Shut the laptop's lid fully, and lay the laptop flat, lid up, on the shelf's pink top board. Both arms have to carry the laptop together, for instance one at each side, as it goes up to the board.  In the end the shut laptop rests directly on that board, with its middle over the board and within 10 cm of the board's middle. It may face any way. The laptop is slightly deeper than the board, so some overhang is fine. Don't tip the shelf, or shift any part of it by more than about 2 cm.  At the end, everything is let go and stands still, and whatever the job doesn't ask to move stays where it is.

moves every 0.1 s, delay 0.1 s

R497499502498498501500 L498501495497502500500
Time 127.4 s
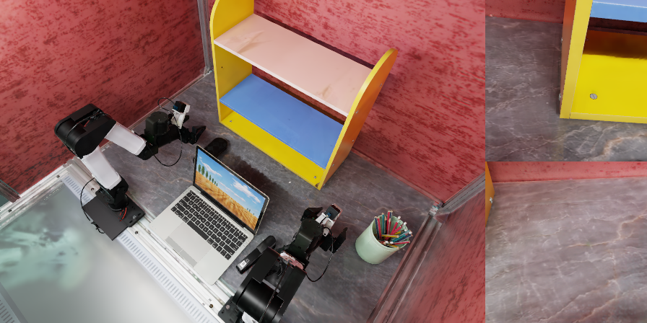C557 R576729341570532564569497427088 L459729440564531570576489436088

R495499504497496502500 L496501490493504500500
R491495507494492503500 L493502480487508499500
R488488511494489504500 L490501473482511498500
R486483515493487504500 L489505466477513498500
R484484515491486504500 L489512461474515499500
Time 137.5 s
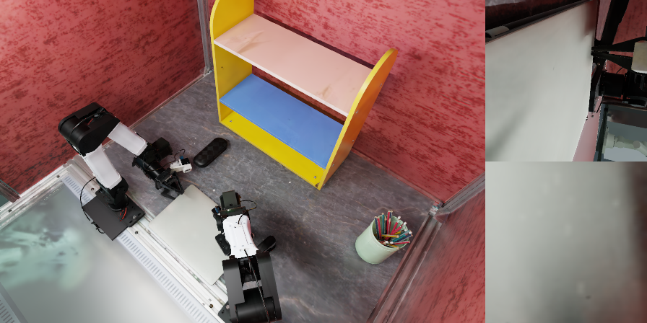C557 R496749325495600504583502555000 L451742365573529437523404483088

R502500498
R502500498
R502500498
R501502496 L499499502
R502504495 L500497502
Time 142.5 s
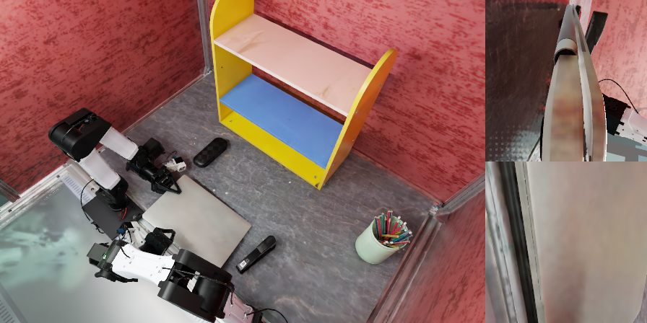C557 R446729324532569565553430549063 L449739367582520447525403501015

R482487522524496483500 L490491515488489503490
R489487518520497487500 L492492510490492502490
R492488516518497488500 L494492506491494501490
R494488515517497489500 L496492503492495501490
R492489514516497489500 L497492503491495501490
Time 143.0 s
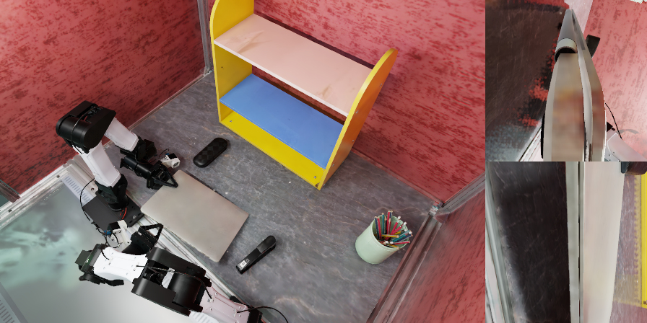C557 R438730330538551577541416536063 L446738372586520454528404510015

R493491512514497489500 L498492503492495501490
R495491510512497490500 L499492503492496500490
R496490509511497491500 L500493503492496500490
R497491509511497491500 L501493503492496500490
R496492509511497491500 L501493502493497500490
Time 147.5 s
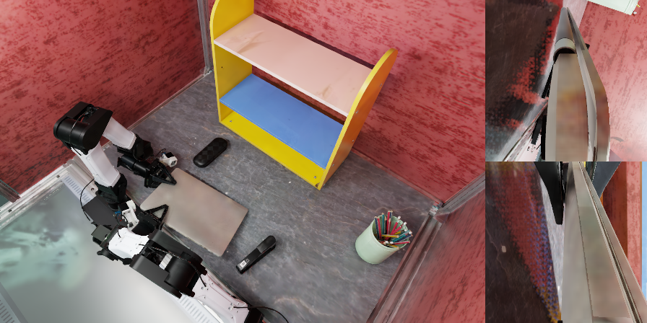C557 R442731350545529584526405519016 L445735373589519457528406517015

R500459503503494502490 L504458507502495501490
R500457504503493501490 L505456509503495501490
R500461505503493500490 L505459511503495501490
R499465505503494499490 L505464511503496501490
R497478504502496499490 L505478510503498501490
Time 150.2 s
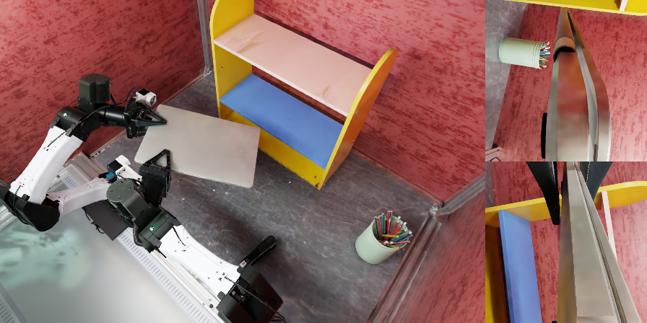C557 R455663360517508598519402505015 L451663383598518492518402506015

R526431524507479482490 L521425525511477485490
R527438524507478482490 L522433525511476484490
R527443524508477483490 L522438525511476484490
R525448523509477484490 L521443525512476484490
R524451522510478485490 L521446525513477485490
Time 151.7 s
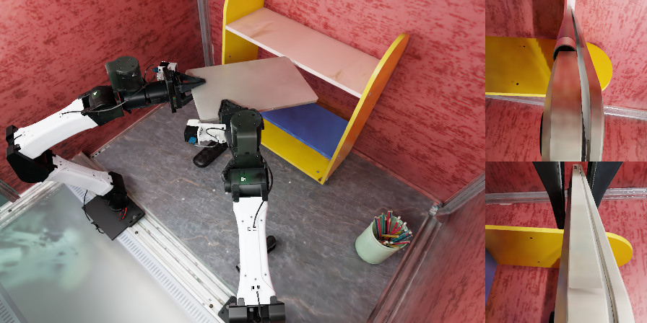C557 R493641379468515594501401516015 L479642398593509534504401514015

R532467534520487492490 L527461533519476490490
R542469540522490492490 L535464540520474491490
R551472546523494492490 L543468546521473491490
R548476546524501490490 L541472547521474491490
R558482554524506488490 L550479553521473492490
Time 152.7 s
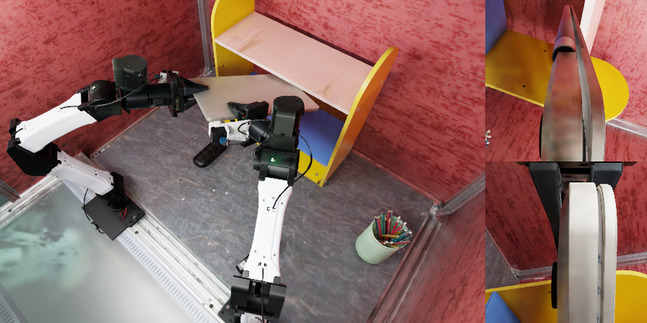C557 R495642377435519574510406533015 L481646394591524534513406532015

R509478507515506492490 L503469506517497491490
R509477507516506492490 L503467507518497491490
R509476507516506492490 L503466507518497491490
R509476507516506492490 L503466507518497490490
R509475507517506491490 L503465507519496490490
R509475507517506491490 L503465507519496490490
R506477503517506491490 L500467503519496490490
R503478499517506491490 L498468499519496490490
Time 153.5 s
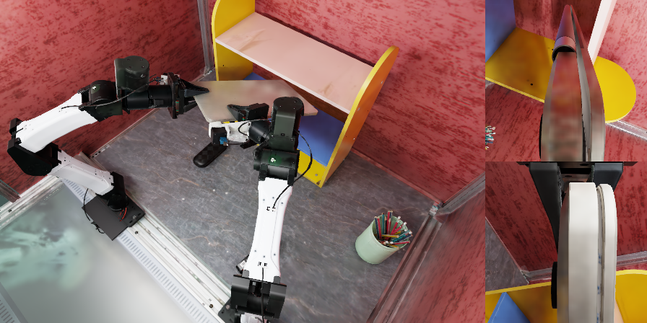C557 R495643376435521573511407536015 L481647394591526533514407534015

R497480492517506492490 L492470491519496490490
R491481488517505492490 L486471486519496490490
R487481486517504492490 L483472484519495490490
R486481486517504492490 L482472484519495491490
R487481488517504492490 L484472484519494491490
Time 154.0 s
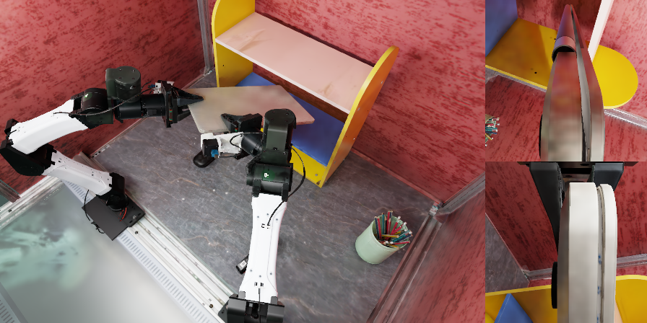C557 R491644369436520574509406534015 L477648386592523532513406532015

R487482488517504493490 L485472484519494491490
R489482491517504493490 L486472486519494491490
R490481494517503493490 L488472489519494491490
R494479499519503492490 L492469493521493490490
R497478502521503491490 L493465496523493489490
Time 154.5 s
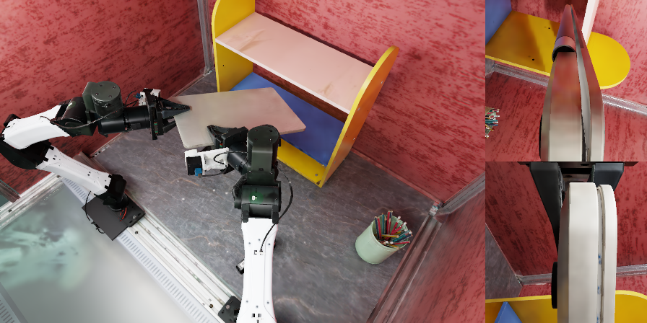C557 R483643359436518575506404528015 L469646377592518534509404526015

R500476504523503491490 L496462497525494489490
R501475505523503491490 L497461498525494489490
R502473506523503491490 L498459499525494488490
R502473507523503491490 L498459499525494489490
R504472508522503491490 L499458500524494489490
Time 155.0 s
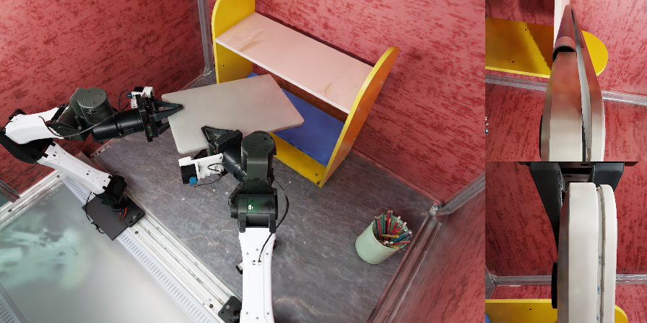C557 R481639356436511576499401514015 L467641374592507537502401512015

R504471509522503491490 L500458501524494489490
R505471510521502491490 L500458501523494489490
R505471511521502491490 L500459501523493489490
R505473511518502492490 L501462501521493490490
R504476511516501493490 L501466501518493491490
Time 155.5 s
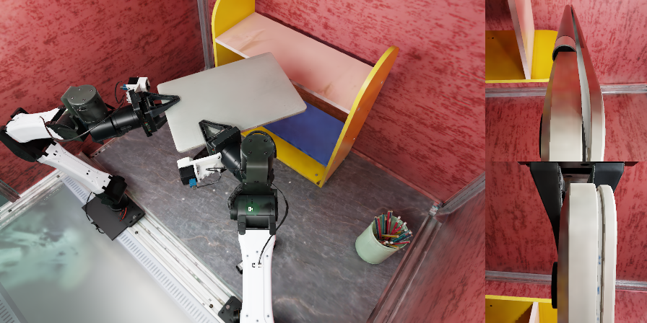C557 R481633356436504576492400498015 L467633374592494538495400496015

R504481511513502495490 L501473502515494493490
R504486510510502497490 L502478501512494494490
R504488510508502497490 L502482501510494495490
R505489510508502498490 L502483501509494496490
R505490510507502498490 L502484501509495496490
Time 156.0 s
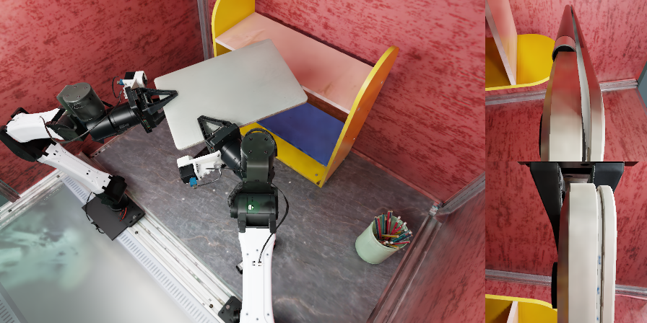C557 R481630356435501576489401491015 L466629374591489539492401489015

R504490510507502498490 L502484501509495496490
R504490510507502498490 L502484501509495496490
R504490510507503498490 L502484501509495496490
R509490515507503498490 L506484506508495496490
R513490520506502498490 L510484512508495496490
R522490531506502499490 L519483523508495496490
R529490538506503499490 L525482531507495497490
R524489531506503499490 L521481524508496497490
R525488532506503499490 L521480525508496497490
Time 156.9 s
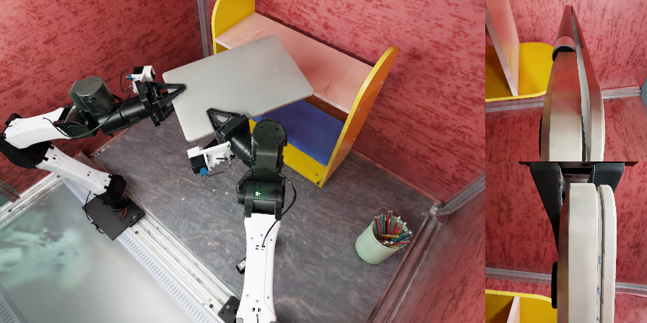C557 R486631363434501575490401492015 L472630381591490540493401491015

R528488535507504499490 L521479529509496496490
R525486532508504498490 L517478526510496496490
R526488533508503498490 L520479528510496496490
R528485534509504497490 L521476530511496495490
R525482530511504496490 L516472525513496494490
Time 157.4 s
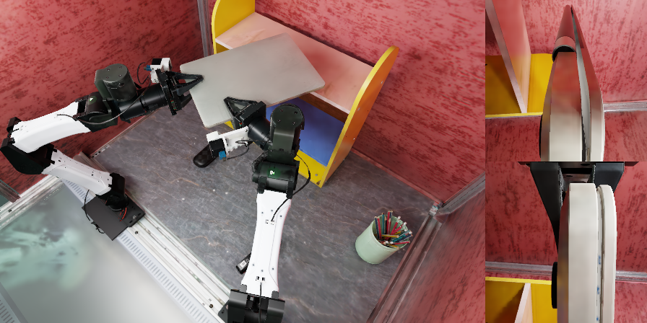C557 R495633374434503575493400497015 L480632391591495541497400496015

R526483531511504496490 L517472527513496494490
R528483532511504496490 L520474529513496494490
R523479527513504495490 L513470525514495494490
R524480529513503495490 L516471527515495494490
R526480529513503495490 L517471529515496493490
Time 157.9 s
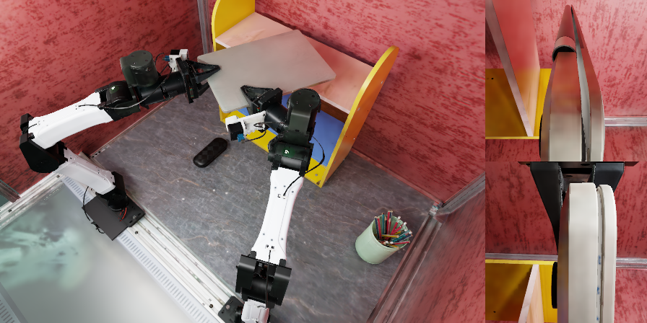C557 R504636385434504575496400502015 L490635403591500541500400500015

R523478526515504494490 L513468525516495493490
R524480526514503494490 L515470526516496493490
R526480527515503494490 L516469528516496492490
R523476523516503493490 L512465524518495491490
R525479524516503493490 L515468526518496492490
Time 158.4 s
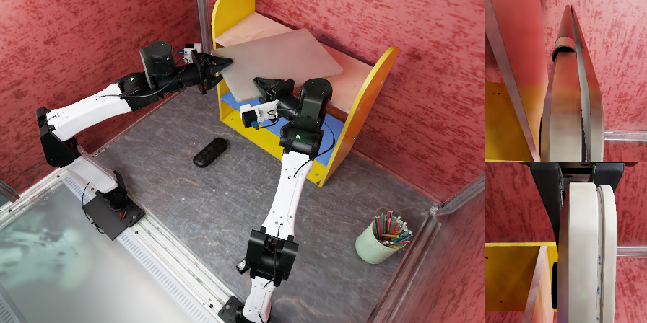C557 R512639397433505575498400505015 L498639414591503541502400503015

R527480524516503493490 L516468527517496492490
R523476520517504493490 L512464522518496491490
R523481517516504493490 L511469520518496491490
R520483513515503493490 L508472517517496492490
R518480510516503493490 L505467514518496491490
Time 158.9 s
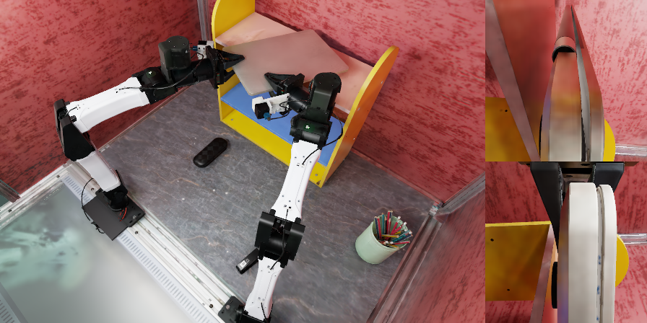C557 R520644407433505574501400507015 L505644424591506541504400506015

R516481508516504493490 L504469511517496491490
R515482504516504493490 L502469508517496492490
R514482504516504493490 L501469508517496492490
R514485505515504494490 L502472509517496492490
R514486504514503494490 L501474509516495492490
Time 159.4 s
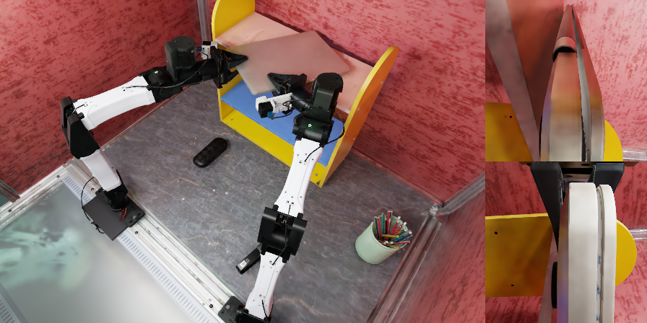C557 R522647410433505574501400507015 L507646427591507540505400506015

R514488504514503495490 L501476508515495493490
R513490504513503495490 L500478509515495493490
R513492504512503495490 L500481509514495493490
R513492504511504495490 L500482508513495493490
R512491503510504496490 L499481507512495493490
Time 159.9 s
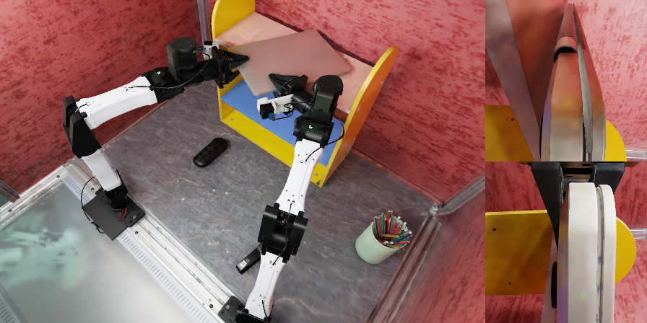C557 R523648411433503574501400505015 L508647428591506540505400504015

R512490502510504496490 L499480507512495493490
R512489502509504496490 L499479507512495494490
R512489501509504496490 L499479506511495494490
R511489501509504496490 L499479506511495494490
R512489501509504496490 L499479506511495494490
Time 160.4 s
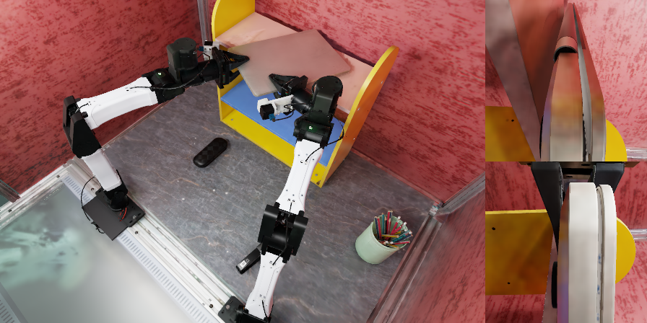C557 R523649411433502574501400504015 L508648428591506540505400503015

R511489501508504496490 L499479506511495494490
R511488501508504496490 L498479506511495494490
R510488501508504496490 L498479505510495494490
R509488501508504496490 L497479505510495494490
R508489501507503497490 L496480506509495494490
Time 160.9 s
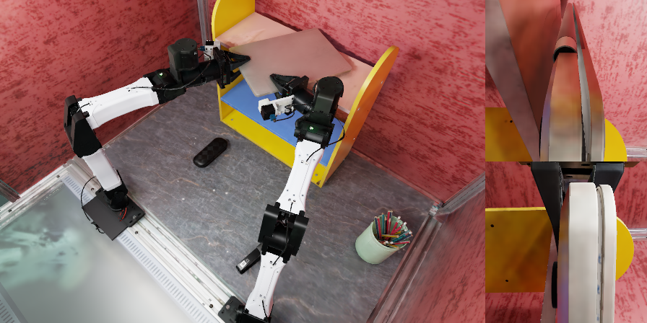C557 R524649411433502574500400502015 L509647428592504540504400501015

R507491502506503498490 L495482506508495495490
R506494502503503499490 L495486506505495496490
R506497502501503500490 L495490506503495497490
R506499502500503500490 L495494506501496498490
R505500503499503501490 L495495506500496498490
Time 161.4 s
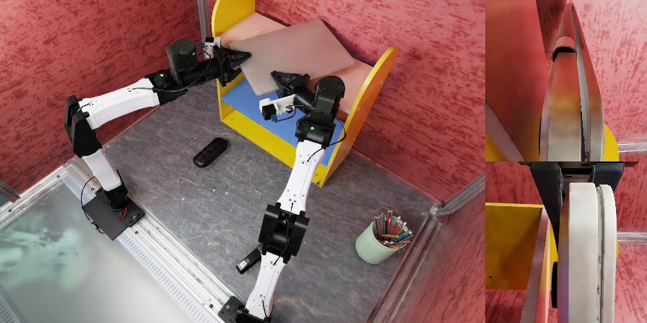C557 R524646411433499574497400495015 L509644428591498540501400494015

R505500503499503501490 L495495506500496499490
R505500503499503501490 L495495506500497499490
R504500503499503501490 L495495506500497499490
R504500503499503501490 L495495505500497499490
R504500502499503501490 L496496504500497499490
R504500502499503501490 L496496503
R504501502499503501490 L496496503
R504501502499503501490 L497496503
R504500502 L497496502
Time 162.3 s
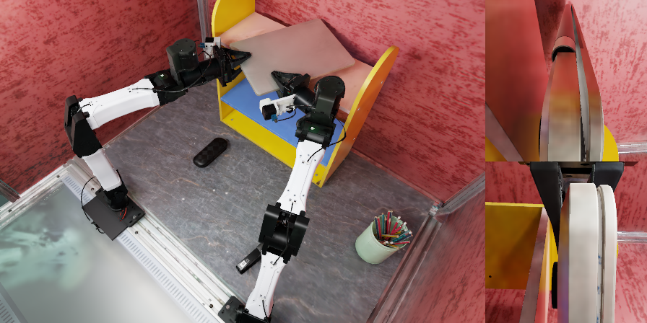C557 R524646411433499574497400495015 L509644428591498541500400493015

R503503502498502501490 L497499502499498499490
R503506501497502501490 L496502502498498500490
R502510501496502502490 L496507501497499500490
R502514500495502502490 L496511500496499501490
R501514500495502502490 L496512500495499501490
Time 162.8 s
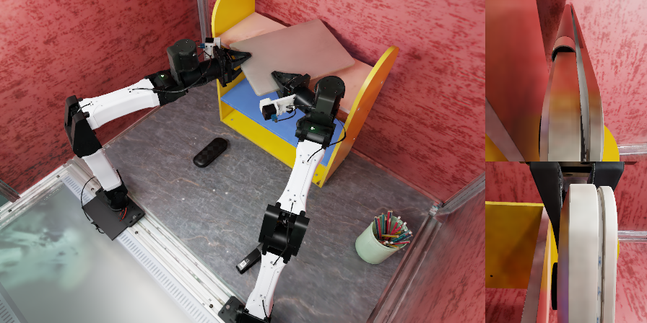C557 R524648411434500575498400497015 L509646428591499542501400495015

R500511498496502502490 L495508499496499500490
R500506496497502501490 L494503497
R499507495497502501490 L494504496497500499490
R499507496496501501490 L494503497
R499508496496501502490 L495505497497501500490
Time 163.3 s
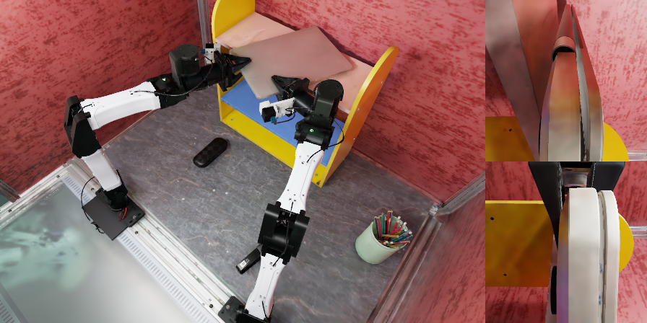C557 R525650411435501576498400499015 L509649428590501543502400498015

R498510496495500502490 L495507497496501501490
R499510496495500502490 L495506497496501501490
R499509496495499502490 L495506498496501501490
R498509496495499502490 L495506497496501501490
R498509496495499502490 L495506498496501501490
R499509496495499502490 L495506498496501501490
R499510496495499502490 L495506498496501501490
R498509496495499502490 L495506498496501501490
R498509496495499502490 L495506498496501501490
R497509493495499502539 L495506498496501501540
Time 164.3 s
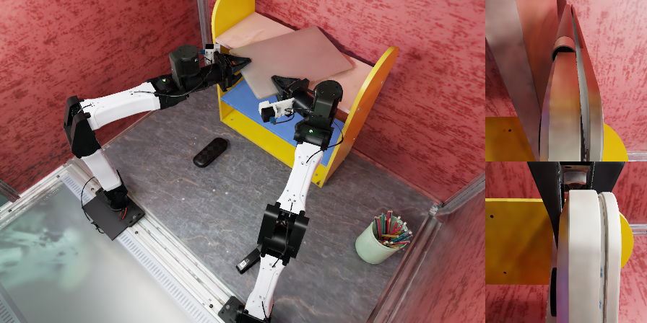C557 R525650411435500576498400499015 L509649428590500544502400498015

R495508491495499502539 L495505498496501501540
R490508487494496503530 L495504497495502500530
R466508480492485504500 L502510494493505501500
R457507471492479505500 L502519492492506502500
R458508465492477505500 L495516488492506502500
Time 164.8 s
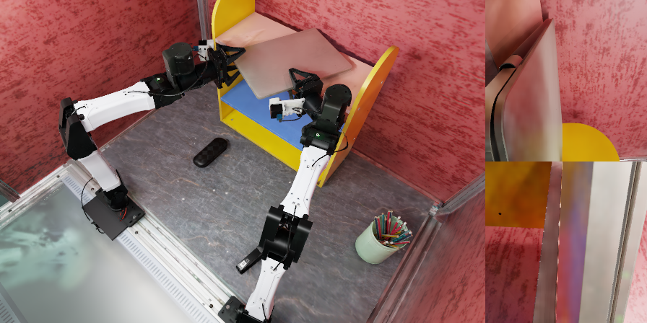C557 R537650413453500588494400497053 L505645429588498548501400494054

R465510455491476506500 L483517482492506502500
R471508448492475506500 L476516478492507502500
R473508447492474506500 L477517479492507502500
R469505448493472506500 L481516480492507503500
R461505453492471506500 L488520482491508504500
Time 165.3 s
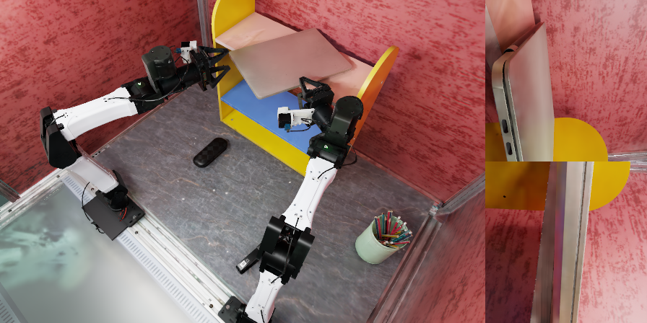C557 R544648402458500591494400497053 L492642424587495549498400492054

R458507456491470507500 L494525484490508506500
R456508460491470507500 L498527486489509506500
R455511466490471507500 L504528488489509506500
R454505468490471508500 L505520489489509506500
R453498468489471508500 L505512489489509506500
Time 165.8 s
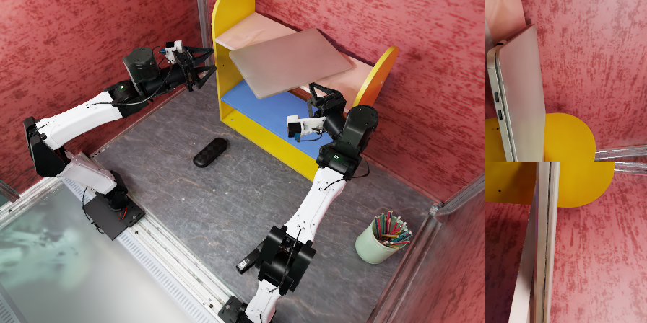C557 R548645394457499590492400495053 L484639420586493550497400491054

R452500471489472509500 L507512491490509506500
R451501474489472508500 L509509491491509504500
R449506477489472508500 L511512491491509503500
R450510480489472509500 L514515492491509503500
R451512481489472509500 L514515492491509503500
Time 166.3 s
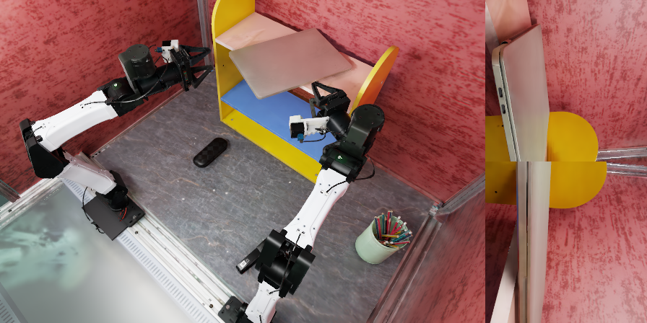C557 R548641391456499590492400495053 L482639419586497550500400493054

R451512481490473509500 L514514492492509502500
R456512481490474508500 L513512493493508502500
R460510482492476506500 L512511495494507502500
R467508484494479504500 L508508497496505501500
R475506485497482502500 L504503497498503500500
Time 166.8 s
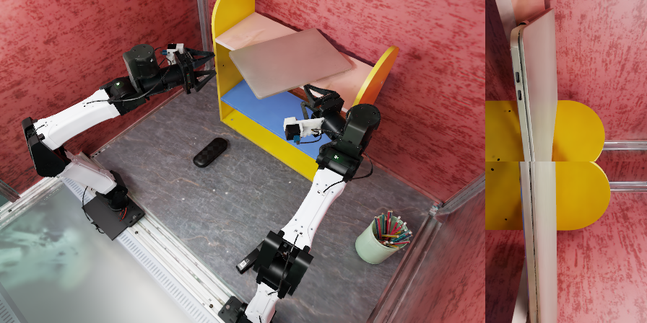C557 R542643389449502586499400501053 L485642418589502545502400500054

R480504486499485501500
R484502488500487500500
R487499490501489499500 L499498501
R489497492502491498500 L499498501
R492497494502494498500 L499498501
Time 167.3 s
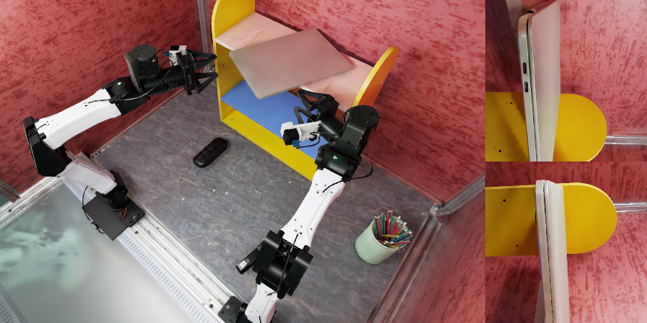C557 R538645387440503580502400505053 L486643417590503543502400502054

R495497496502496498500 L499498501
R498497498502498498500 L499498501
R499497500
R501497501
R501498501
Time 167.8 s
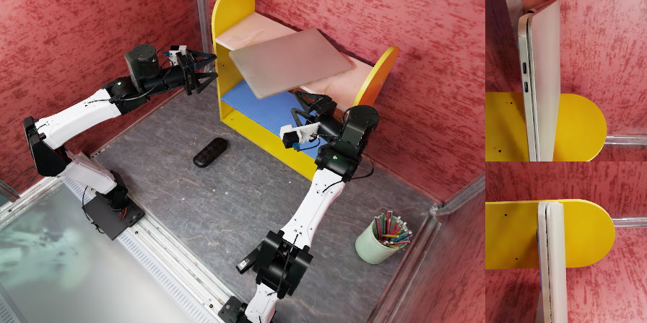C557 R536645385436502577500400503053 L486643417590503543502400502054

R501499501
R502501502
R502502502
R502501502
R502502502
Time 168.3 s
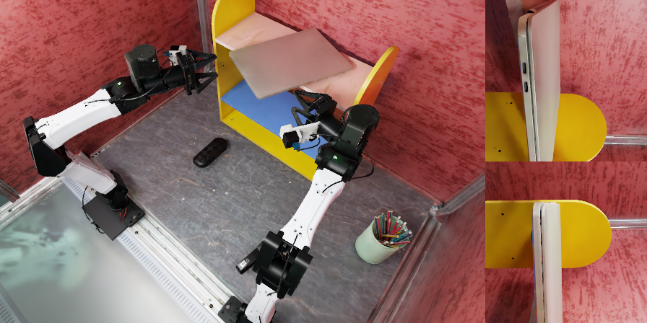C557 R536644385436502577499400502053 L486643417590503543502400501054

R501502501
R501502501
R501503501
R501503501
R501502501
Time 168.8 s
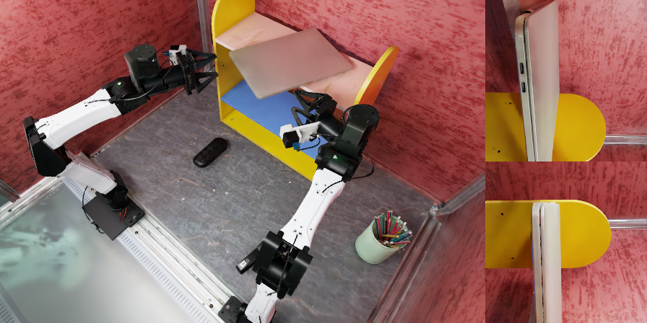C557 R536643385436502577499400502053 L486642417590502543502400501054

R501502501
R501502501
R501502501
R501502501
R501502501
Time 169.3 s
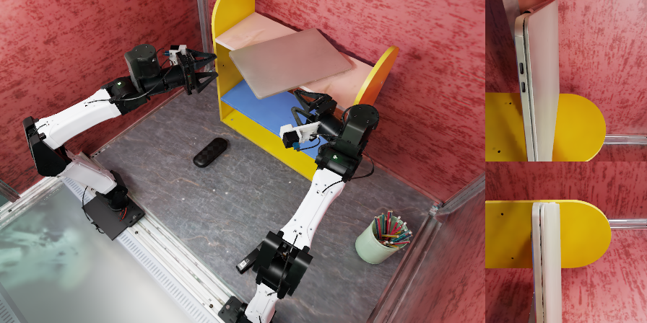C557 R536643385436502577499400502053 L486642417590502543502400501054

R501502501
R501502501
R501502501
R501502501
done
